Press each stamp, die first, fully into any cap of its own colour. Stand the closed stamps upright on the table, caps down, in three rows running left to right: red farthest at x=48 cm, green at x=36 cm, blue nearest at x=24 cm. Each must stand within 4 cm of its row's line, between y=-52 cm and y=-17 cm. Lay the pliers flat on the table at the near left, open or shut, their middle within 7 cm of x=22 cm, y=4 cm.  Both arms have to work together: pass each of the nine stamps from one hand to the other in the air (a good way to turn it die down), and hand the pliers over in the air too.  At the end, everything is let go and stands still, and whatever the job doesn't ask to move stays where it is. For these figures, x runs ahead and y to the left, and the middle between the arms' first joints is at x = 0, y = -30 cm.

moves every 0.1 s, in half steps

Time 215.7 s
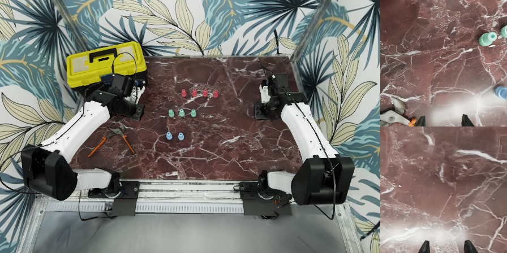C562 R570681363499591541600500503031 L444684365513591540595501467031

hold
hold
hold
hold
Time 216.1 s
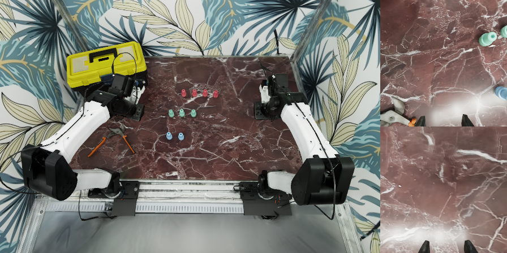C562 R570681363499591541600500503031 L444684365513591540595501467032

done
